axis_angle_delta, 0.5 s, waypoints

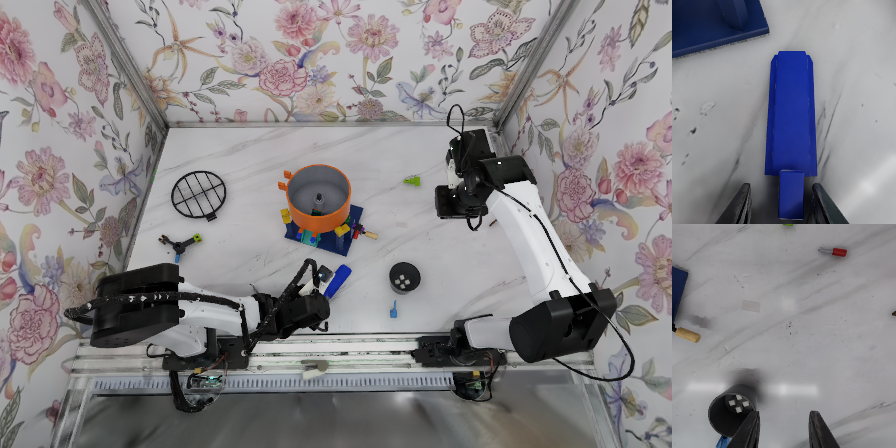R 272 -262 212, 31 0 -95, 2 -100 0, 31. L 136 38 20, 57 -40 -72, -61 -80 -4, 38. Camera -159 4 903, 50 -1 -87, -1 -100 0

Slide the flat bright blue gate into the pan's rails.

right position: 0.0 0.0 0.0
left position: 0.1 -1.1 0.2; rotation: -0.63 0.25 -0.73 2.4; gripper: 3.8
